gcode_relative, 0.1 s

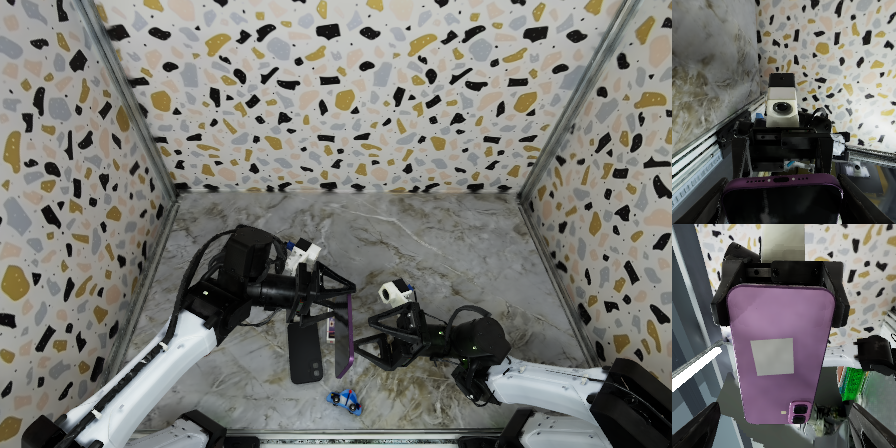R 133 0 286, -4 96 26, -2 26 -96, 92. L 195 44 299, 3 -96 -28, 3 -28 96, 72. Camera -138 62 889, 65 -1 -76, 0 -100 1

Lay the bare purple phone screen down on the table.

T1 G91 G1 X0.3 Y0.0 Z-0.2 A0.0 B0.0 C0.0 S92.8
T2 G91 G1 X0.0 Y0.0 Z0.0 A0.0 B0.0 C0.0 S61.3
